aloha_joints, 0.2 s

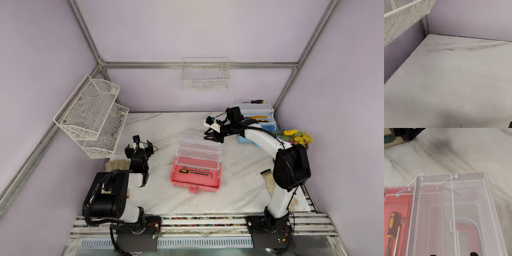R joints 20 107 85 -32 -46 -44, 388 -23 191, 13 82 -56, 99 -16 -1, 27. L joints -2 86 19 52 -22 2, 376 354 130, 90 35 -25, 33 -94 -11, 92. Camera -110 63 877, 63 -1 -78, -1 -100 1
[-0.034, 1.505, 0.331, 0.901, -0.392, 0.031, 1.00, 0.356, 1.866, 1.490, -0.555, -0.799, -0.767, 0.29]

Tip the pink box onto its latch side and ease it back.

[-0.034, 1.505, 0.331, 0.901, -0.392, 0.031, 1.00, 0.377, 1.909, 1.454, -0.466, -0.781, -0.742, 0.29]
